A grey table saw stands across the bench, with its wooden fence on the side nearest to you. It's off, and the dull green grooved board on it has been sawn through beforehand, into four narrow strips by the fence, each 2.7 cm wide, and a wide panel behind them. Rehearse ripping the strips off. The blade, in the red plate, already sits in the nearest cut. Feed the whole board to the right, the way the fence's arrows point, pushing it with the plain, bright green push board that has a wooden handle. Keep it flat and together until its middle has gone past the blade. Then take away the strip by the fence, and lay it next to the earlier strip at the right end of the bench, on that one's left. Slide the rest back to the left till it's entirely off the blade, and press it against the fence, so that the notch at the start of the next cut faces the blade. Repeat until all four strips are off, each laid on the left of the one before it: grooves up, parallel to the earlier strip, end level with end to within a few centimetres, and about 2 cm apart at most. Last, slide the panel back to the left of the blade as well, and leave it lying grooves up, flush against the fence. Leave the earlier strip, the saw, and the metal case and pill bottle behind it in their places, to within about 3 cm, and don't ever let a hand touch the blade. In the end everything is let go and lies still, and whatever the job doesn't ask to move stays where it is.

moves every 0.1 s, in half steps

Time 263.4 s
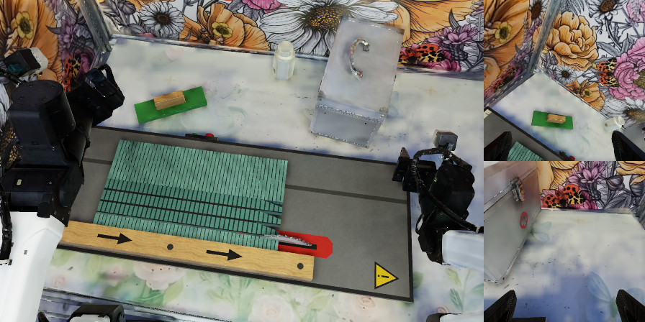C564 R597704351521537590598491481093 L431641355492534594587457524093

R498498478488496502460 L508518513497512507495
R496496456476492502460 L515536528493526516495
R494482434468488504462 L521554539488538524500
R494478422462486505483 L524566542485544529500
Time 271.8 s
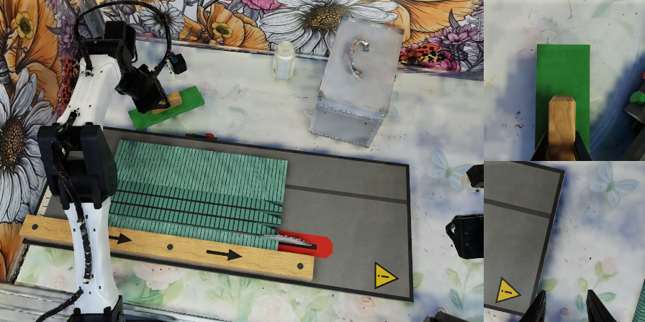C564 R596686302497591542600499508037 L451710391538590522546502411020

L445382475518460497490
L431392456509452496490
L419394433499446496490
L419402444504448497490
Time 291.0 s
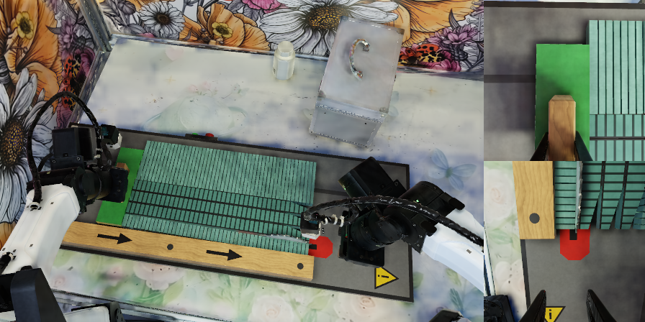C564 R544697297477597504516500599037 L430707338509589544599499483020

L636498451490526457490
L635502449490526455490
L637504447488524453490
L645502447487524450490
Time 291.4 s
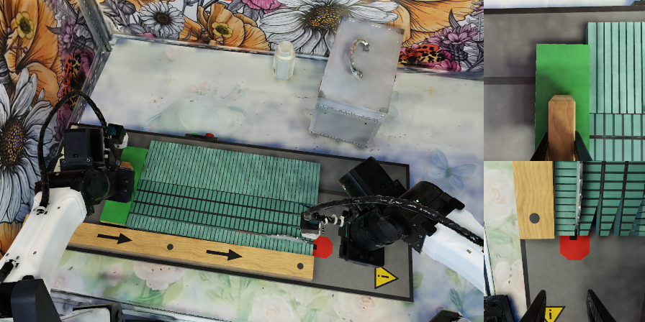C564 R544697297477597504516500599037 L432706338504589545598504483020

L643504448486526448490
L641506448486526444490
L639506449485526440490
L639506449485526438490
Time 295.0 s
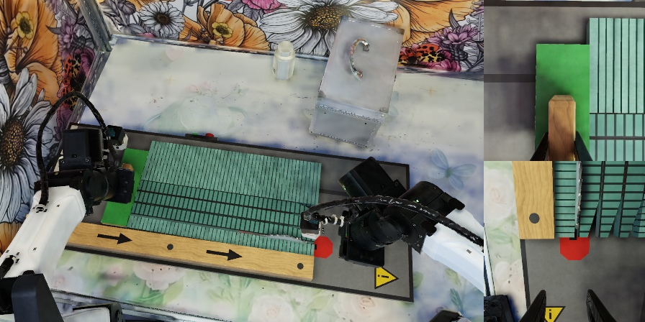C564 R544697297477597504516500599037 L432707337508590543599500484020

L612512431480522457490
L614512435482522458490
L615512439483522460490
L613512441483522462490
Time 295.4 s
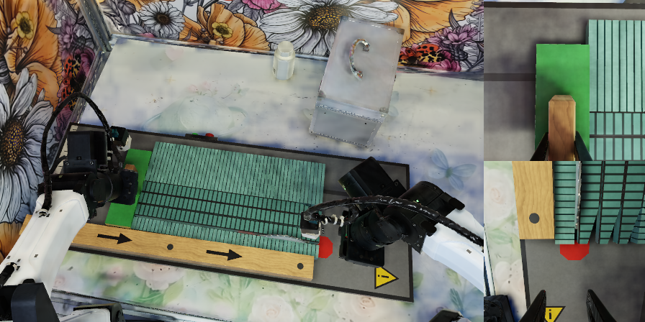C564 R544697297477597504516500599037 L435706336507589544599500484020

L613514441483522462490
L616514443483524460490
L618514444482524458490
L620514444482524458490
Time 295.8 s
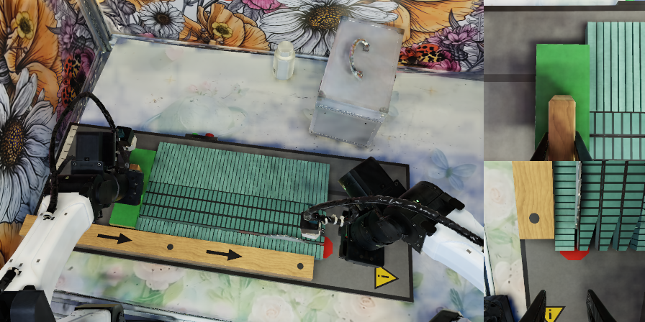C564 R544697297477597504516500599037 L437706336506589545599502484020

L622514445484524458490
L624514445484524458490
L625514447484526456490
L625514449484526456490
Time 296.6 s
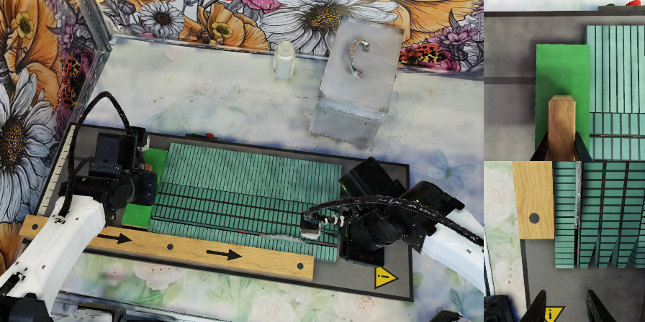C564 R544697297477597504516500599037 L444705336505588547599503484020

L628506455486526456490
L626506457488526455490
L626504457488526455490
L629504459488526453490
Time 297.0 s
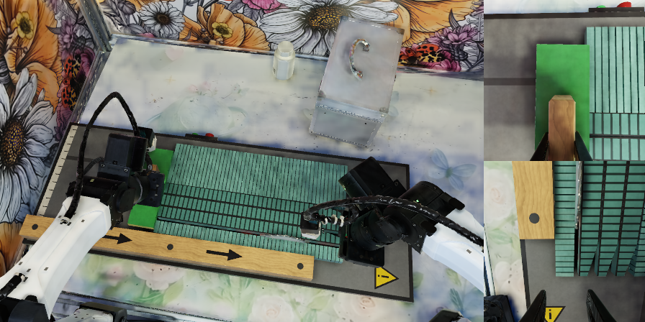C564 R544697297477597504516500599037 L448704335506588547598503483020

L633504458488526453490
L627506459486524454490
L573508475489508474490
L532512488490496490490
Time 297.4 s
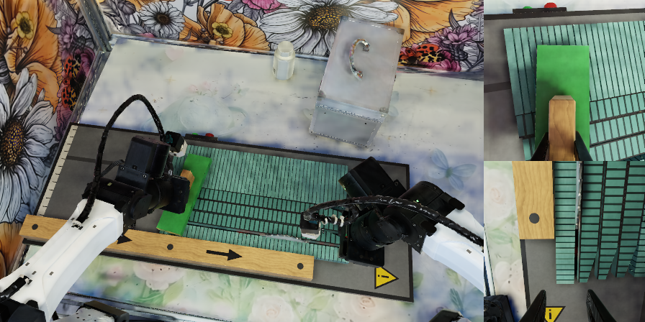C564 R544697297477597504516500599037 L465703331528586542594485469020

L525516491493492495490
L531516490493494495490
L533514490493494495490
L525514493493492497490
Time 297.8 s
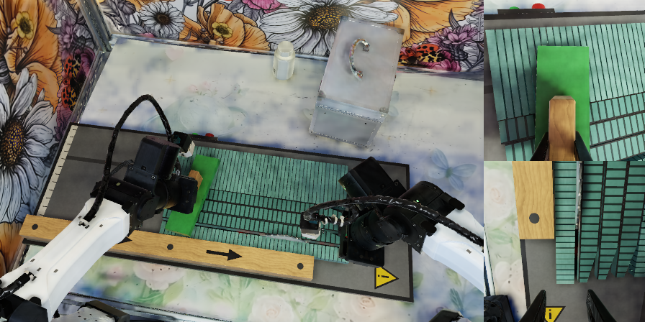C564 R544697297477597504516500599037 L470703331531586541593482468020

L521512494496492499490
L519512494496492501490
L517510495496492503490
L516510497498494502490
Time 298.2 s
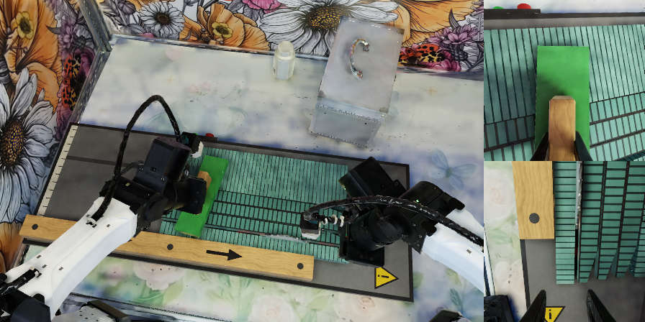C564 R544697297477597504516500599037 L475703330533585540592479468020

L506510499499492504490
L496510499499492504490
L492510501499492506490
L490510502499492506490
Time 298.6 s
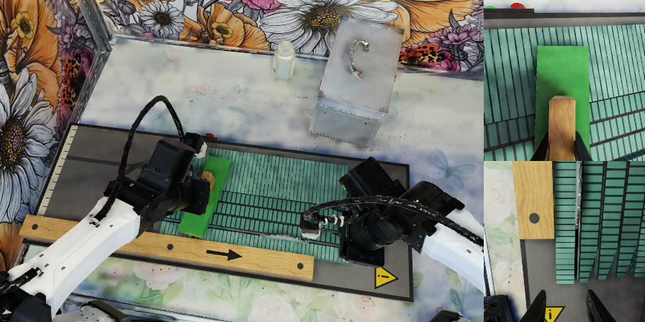C564 R544697297477597504516500599037 L477703330534585540592478468020

L466516504499486514490
L444520506498482523490
L440522505498482525490
L432524504499480529490
L428526505499480529490
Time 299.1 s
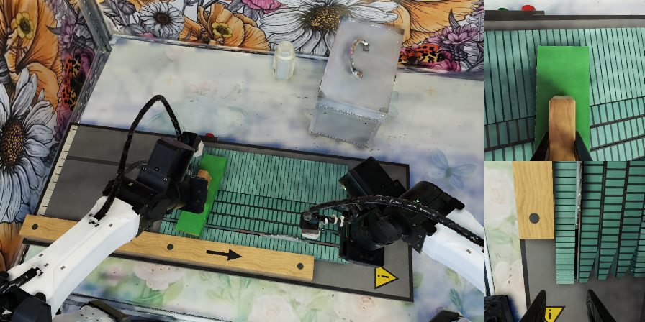C564 R544697297477597504516500599037 L474703331529586542594482471020

L425526503499480531490
L427526501497482529490
L435526498497484527490
L436528495497486527490
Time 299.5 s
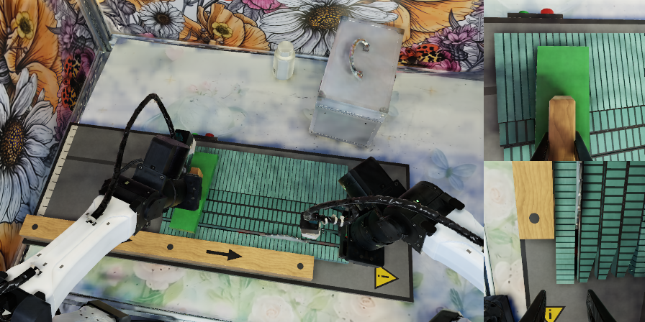C564 R544697297477597504516500599037 L470704333524586544596485476020

L434528496495486529490
L432530494495484529490
L430532494495484529490
L436532493495486529490
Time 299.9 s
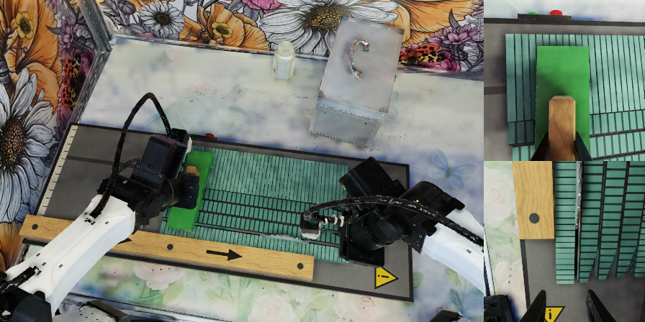C564 R544697297477597504516500599037 L468704334522586545597487478020

L439532491495488527490
L443530490495488527490
L445530490494490525490
L445530490494490525490
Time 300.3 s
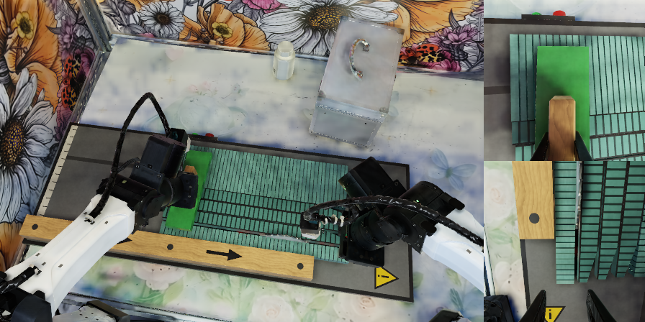C564 R544697297477597504516500599037 L467704334521586546597488479020

L445530488494490525490
L449530487494490525490
L457530485494492523490
L461528485494494521490
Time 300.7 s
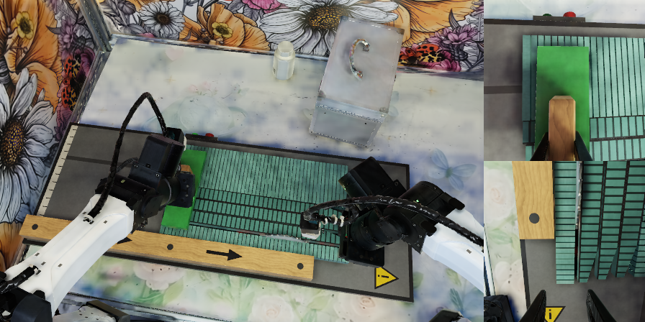C564 R544697297477597504516500599037 L465704335517587547598492481020

L467526484493496518490
L471524485493496516490
L471526485493496516490
L471524485493496516490
L473524485493496516490
L473524485492496514490
L471526485492496514490
L473526485492496514490
L473524485492496514490
L473524485492496514490
L473524485492496514490
L475504486495496515490
L477484486497496515490
L466464492498498513490
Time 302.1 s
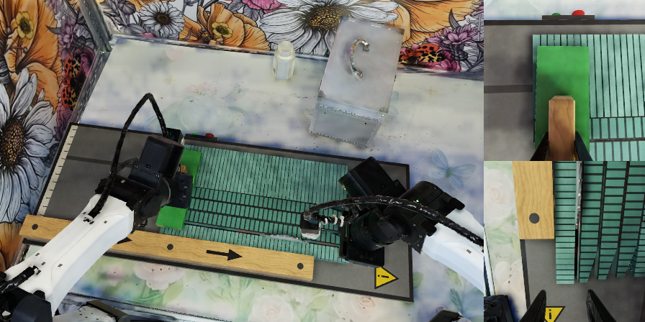C564 R544697297477597504516500599037 L462704335510587548598499481020

L469444499500500502490
L458448504501502494490
L455456508504504491490
L459460520510506488490
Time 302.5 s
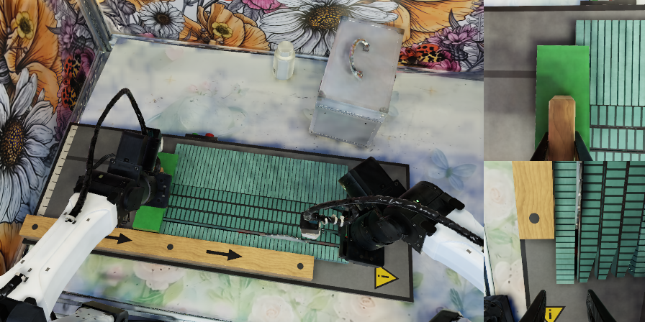C564 R544697297477597504516500599037 L449703333502590543599505485020

L470462528516508485490
L491464528517510483490
L512474532519510480490
L522482533520510484490
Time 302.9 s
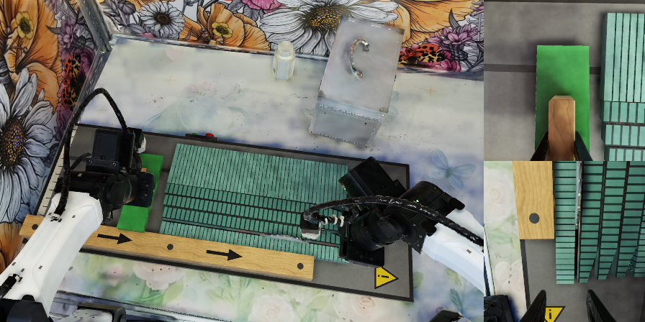C564 R544697297477597504516500599037 L442704333504591541599502486020

L522490533520508486490
L520496533518506489490
L518496533517506491490
L519496529515506491490
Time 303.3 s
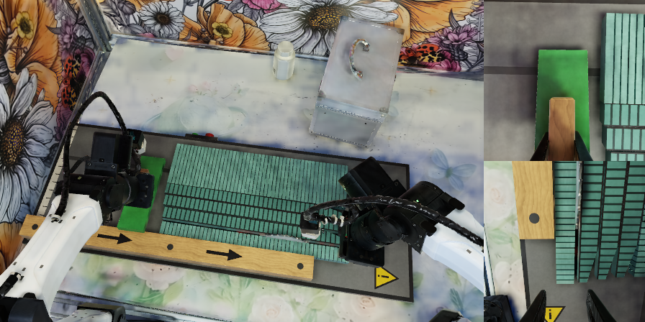C564 R544697297477597504516500599037 L442705334505590542599501485020

L521500527515506491490
L521506525515506491490
L522510522513506492490
L522512522511506492490
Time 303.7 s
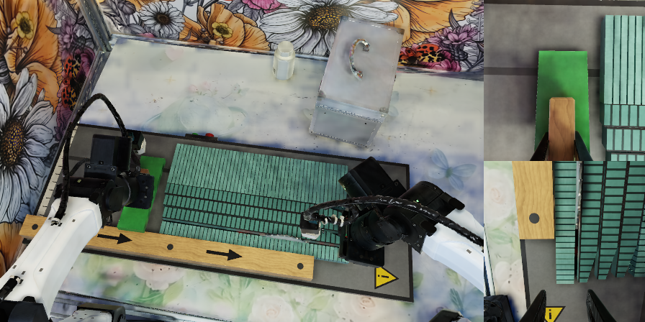C564 R544697297477597504516500599037 L442705334506590544599501485020

L522512522509506492490
L522510522509506492490
L522508522509506492490
L522508522509506492490
L522508522509506492490
L522508522509506492490
L522508522509506492490
L522508522509506492490
L522508522509506492490
L522508522509506492490
L522508522509506492490
L522508522509506492490
L522508522509506492490
L524500540517506491490
L526492556523506490490
L526490564525506489490
L527488572528506489490
L527488572528506489490
L527488572528506489490
L527488572528506489490
L529488572528506489490
L527488572528506489490
L527488572528506489490
L529498570528506489490
L529510570528506489490
L529516570528506489490
L529520572528506489490
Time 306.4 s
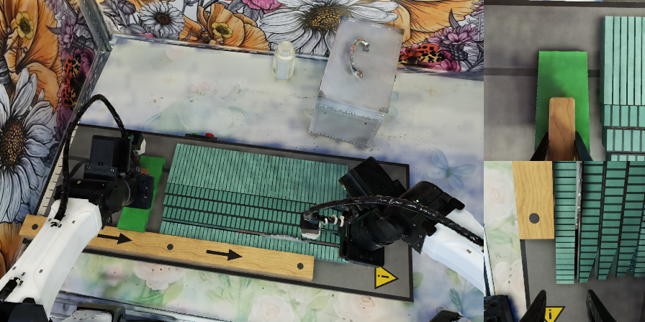C564 R544697297477597504516500599037 L442705334506589545599501485020

L529520572526506489515
L529520572526506489515
L529518570525506489514
L527502538516506489500
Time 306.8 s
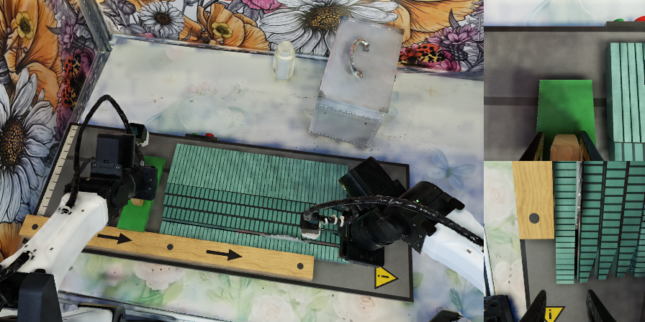C564 R544697297477597504516500599037 L443709342506585553599503485034

L526498511506506489500
L525500504502504487500
L525510493490504490500
L524518486478504492500
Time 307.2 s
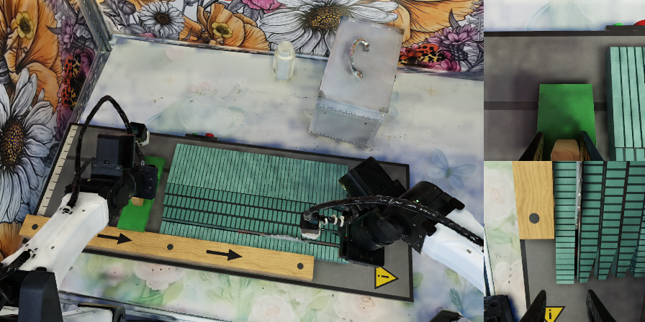C564 R544697297477597504516500599037 L443709343506584554599503484034

L520518484477504494500
L518516489477502494500
L516516489477502494500
L516516489479502494500
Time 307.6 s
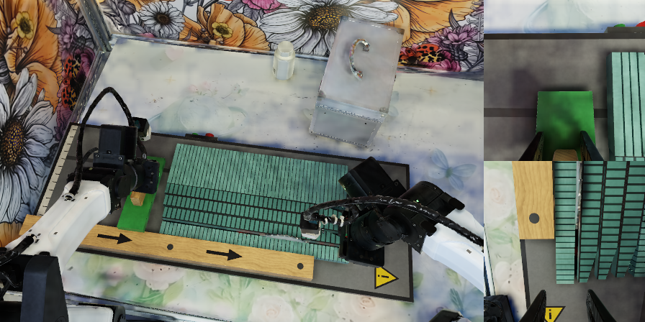C564 R544697297477597504516500599037 L443709345506586550599502484034

L516516485483502495500
L515514479485502495500
L514514477487502494500
L516514477487502494500
L516514477487502494500
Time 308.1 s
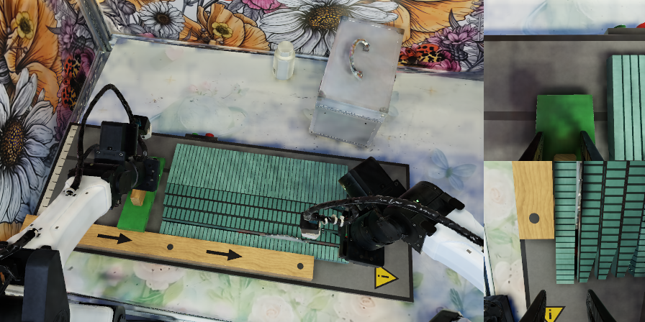C564 R544697297477597504516500599037 L444710346506587549599502484034

L514514477487502494500
L512514477487502494466
L511514480489502496466
L507514481489502498482
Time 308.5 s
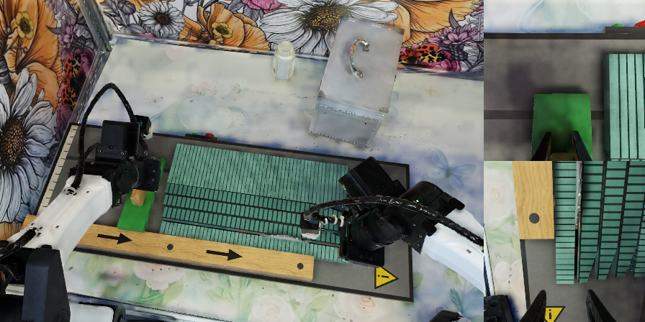C564 R544697297477597504516500599037 L444710346507588548599501484019

L507512482489502498482
L507512482491502497482
L506510477491502497490
L507506472491502497490
L506504468491502497490
L507502462491502497490
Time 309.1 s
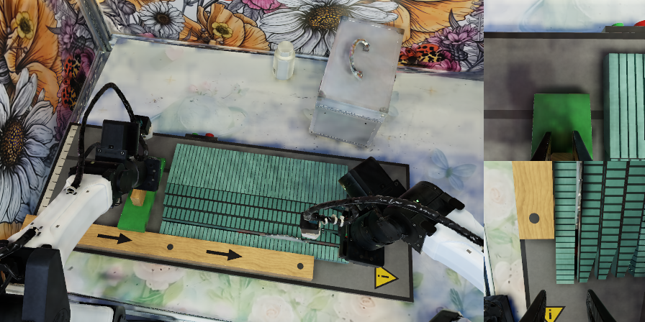C564 R544697297477597504516500599037 L445710345507588547599500484019

L507502462491502497490
L506502466493502497490
L501502473493500497490
L502502477
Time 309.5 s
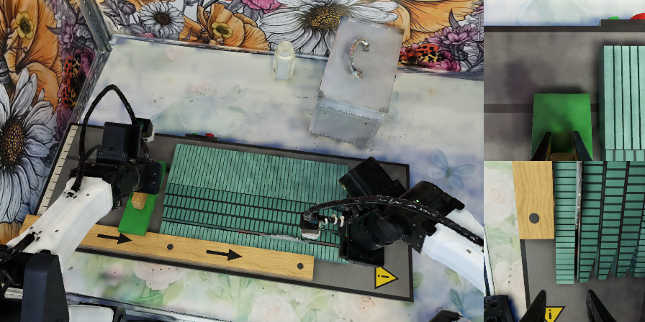C564 R544697297477597504516500599037 L445710344508588546599500483019

L500502478
L500502478
L500502480
L499502486
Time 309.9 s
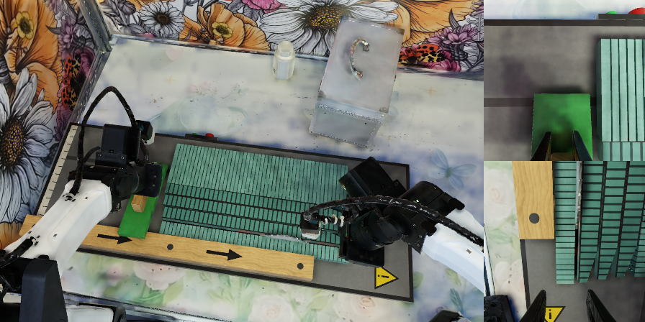C564 R544697297477597504516500599037 L446709342509589545599499483019

L499502492
L499502496
L499502496
L499502496
L497502496
L497502496
L499502496
L499502496
L499502496
L499504496
L499504496
L499502496498500502528
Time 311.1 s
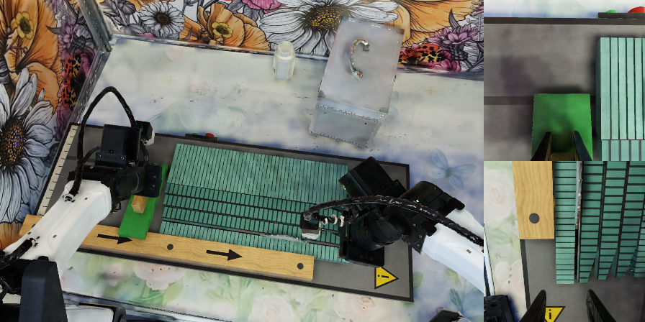C564 R544697297477597504516500599037 L446709341509589545599498483021

L499502496498500502528
L495502497498500502523
L485506505501496506500
L485504507501496506500
L485506507501496506500
L482484489492496510500
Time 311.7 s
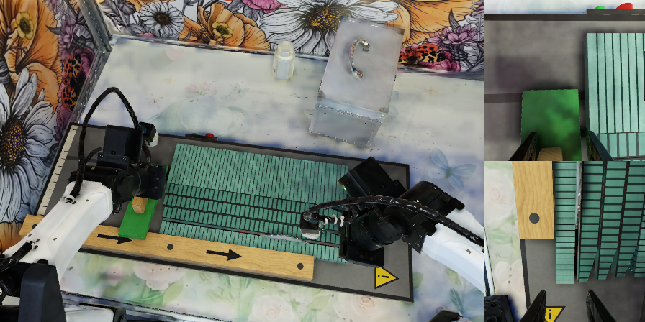C564 R544697297477597504516500599037 L448709340512590543598496481046

L477464472482496513500
L476448456474496515500
L478434455476498514500
L482444481492498512500
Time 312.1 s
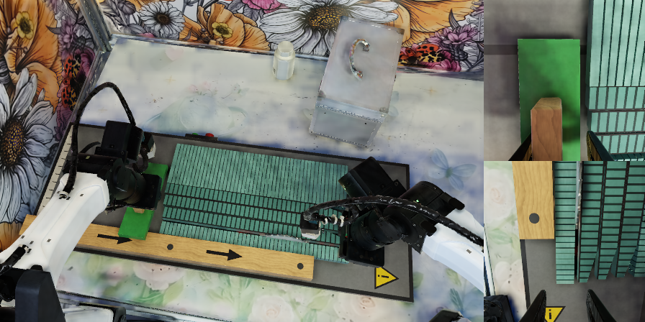C564 R544697297477597504516500599037 L446707327508598520598495483046

L484454511508500511500
L489462541522500508500
L491466552528500507500
L492468558530500507500
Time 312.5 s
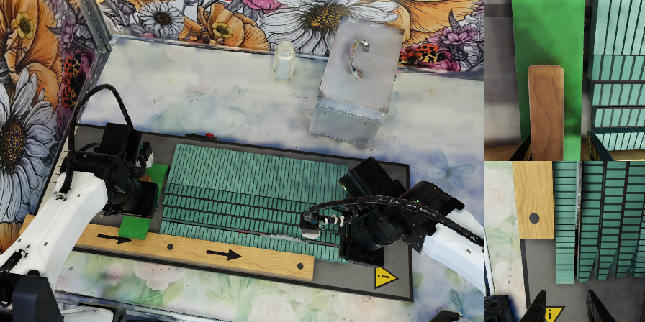C564 R544697297477597504516500599037 L445706322507599512599495484046

L493468560530500507500
L493468562532500506500
L493468564531502505500
L493468564531502505500
L493468564531502505500
L495468564531502505500
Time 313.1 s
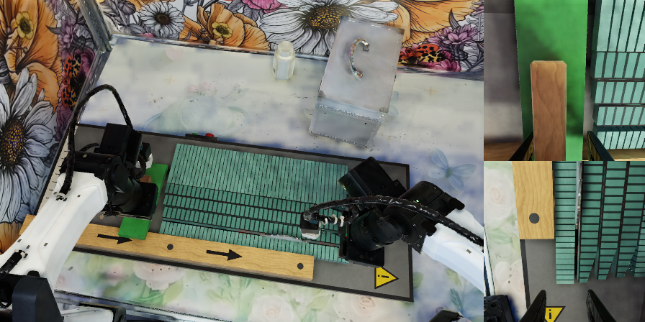C564 R544697297477597504516500599037 L444706321505599512599497484046

L499468563531502503500
L503468562531502501500
L506472558528502499500
L506482546522502498500
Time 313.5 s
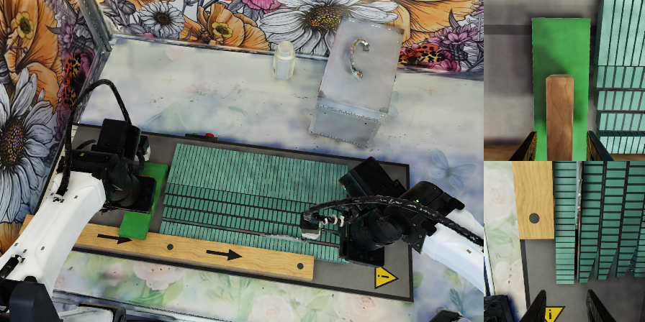C564 R544697297477597504516500599037 L443703325503598519599500484046

L506492531514502498500
L504496522510500498500
L504498513
L503500506
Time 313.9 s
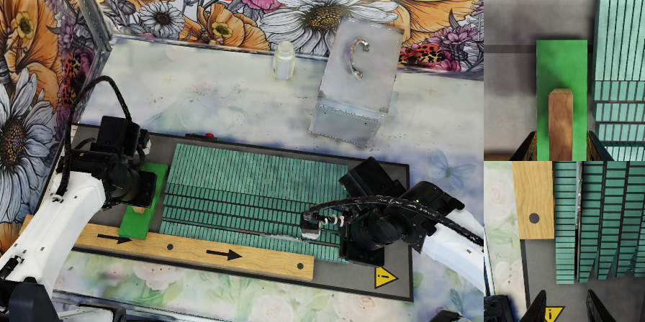C564 R544697297477597504516500599037 L444702329504597524599501483046

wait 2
L501502496
L501502496
L499502496
L499502496
L499502496
L499502496
L499502496
L499502496
L500512502500500498500
L501522508504498497500
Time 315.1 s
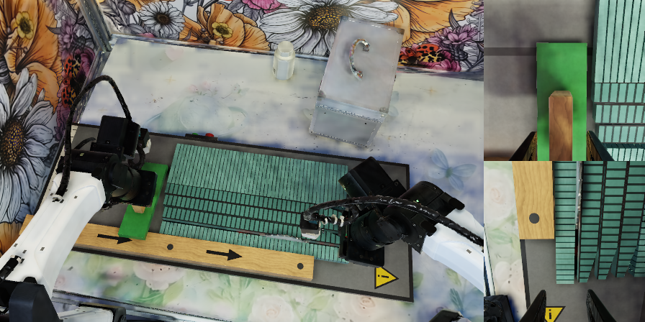C564 R544697297477597504516500599037 L444702329504597525599501483046

L500532502502498498500
L499542492498500498500
L498534490
L501522496
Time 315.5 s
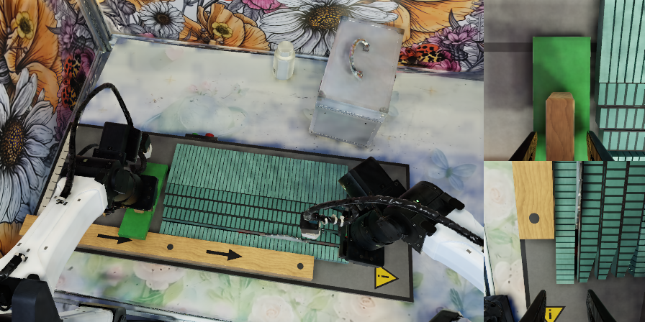C564 R544697297477597504516500599037 L444706328504597525599501484046

L502514500
L502512502
L502512500
L502512498
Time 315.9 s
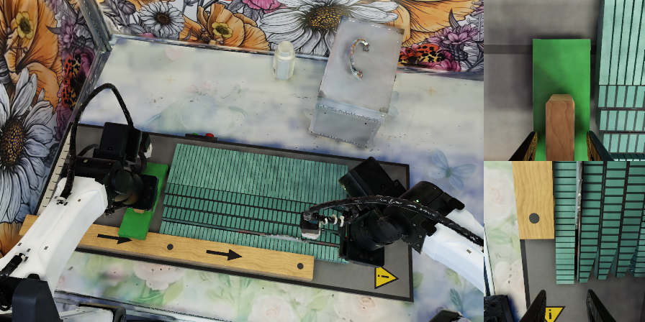C564 R544697297477597504516500599037 L444706329504596526599501484046

L501512496498500498460
L501510496498500498460
L502506498498500498474
L502506498498500498481
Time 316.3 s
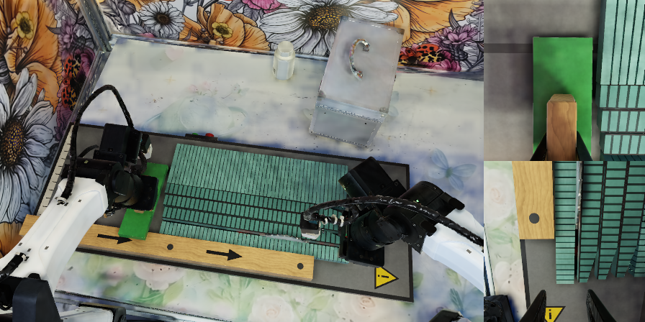C564 R544697297477597504516500599037 L444707329504597526599501484020

L502506498498500498481
L502506498498500498481
L502480498
L501454496
L496450525509502496490
L495448552519504494490
L494452568526502495490
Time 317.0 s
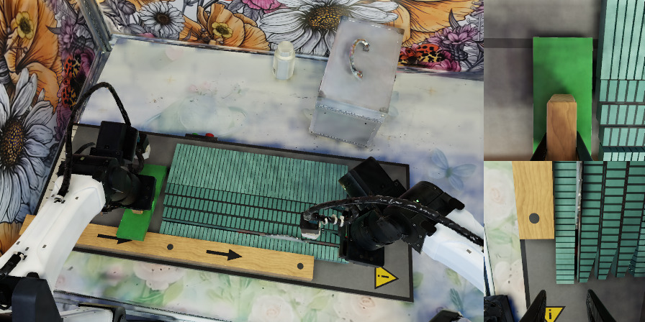C564 R544697297477597504516500599037 L443706328505597523599499484020

L494458578530502497490
L494460582532502498490
L492460581532500498490
L493460576532500498490
